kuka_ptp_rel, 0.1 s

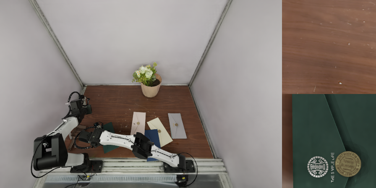R joints 78 148 141 -69 22 49, 169 214 61, 38 10 -92, 41 -91 8, 79. L joints 10 81 45 -4 0 0, 391 373 129, 74 13 -65, 17 -99 0, 0. Camera -107 -60 903, 63 0 -77, 0 -100 -1

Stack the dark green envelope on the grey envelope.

R: PTP_REL {A1 -0.13, A2 1.08, A3 1.44, A4 -0.08, A5 -0.01, A6 -0.08}
R: GRIP(79.6)
